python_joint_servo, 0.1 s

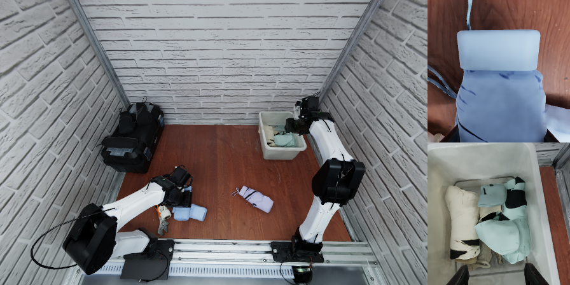R joints -5 112 109 -50 0 0, 514 -357 218, 58 -6 -81, -11 -99 0, 53. L joints -30 74 38 -44 3 -29, 188 183 49, 11 -13 -98, -5 -99 13, 60. Camera -94 29 861, 62 1 -78, 1 -100 -1
right.servo_j([-0.095, 1.963, 1.903, -0.874, -0.005, 0.001])
right.gripper.move(0.053)
left.servo_j([-0.519, 1.295, 0.671, -0.769, 0.052, -0.497])
left.gripper.move(0.060)

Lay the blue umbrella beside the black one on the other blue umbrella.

right.gripper.move(0.054)
left.servo_j([-0.522, 1.309, 0.673, -0.779, 0.048, -0.499])
left.gripper.move(0.019)
